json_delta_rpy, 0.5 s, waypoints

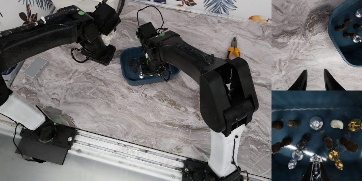R 338 -14 49, 19 8 -98, 42 -91 1, 12. L 296 167 123, 20 0 -98, -15 -99 -3, 32. Camera -49 -50 722, 39 11 -92, 25 -97 -1

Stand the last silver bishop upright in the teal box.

{"right": {"position": {"x": 2.8, "y": 1.8, "z": -12.7}, "rotation": {"roll": 0.5, "pitch": -0.3, "yaw": -0.2}, "grip": 0.00}, "left": {"position": {"x": 1.5, "y": -2.6, "z": 7.4}, "rotation": {"roll": -1.5, "pitch": -1.3, "yaw": -1.2}, "grip": 0.35}}
